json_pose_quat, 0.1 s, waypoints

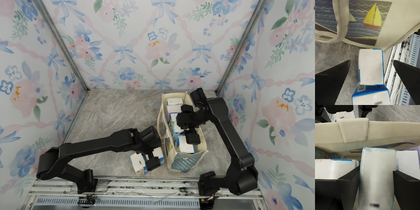R 215 -165 269, 8 44 -89, 99 8 13, 41. L 136 -38 172, 16 -47 -87, -94 -35 2, 85. Camera -126 -51 867, 63 1 -77, 3 -100 1
{"right": {"position": [0.215, -0.165, 0.269], "rotation": [0.119, -0.649, -0.726, -0.197], "gripper": 0.041}, "left": {"position": [0.136, -0.038, 0.172], "rotation": [0.153, 0.796, -0.549, 0.206], "gripper": 0.085}}

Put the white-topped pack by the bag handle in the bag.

{"right": {"position": [0.216, -0.166, 0.265], "rotation": [0.123, -0.649, -0.725, -0.193], "gripper": 0.000}, "left": {"position": [0.133, -0.040, 0.165], "rotation": [0.146, 0.789, -0.559, 0.209]}}
